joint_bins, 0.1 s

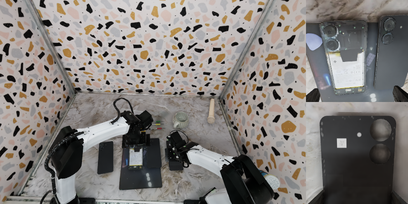R joints 32 82 36 -25 8 27, 246 -180 18, 35 5 -94, 6 -100 -3, 78. L joints -46 112 89 -64 1 -50, 262 25 91, 4 -7 -100, 6 -100 8, 94. Camera -99 -40 831, 68 -1 -74, 1 -100 3

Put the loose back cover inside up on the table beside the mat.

129 127 128 129 129 128 164 128 128 126 130 127 128 230
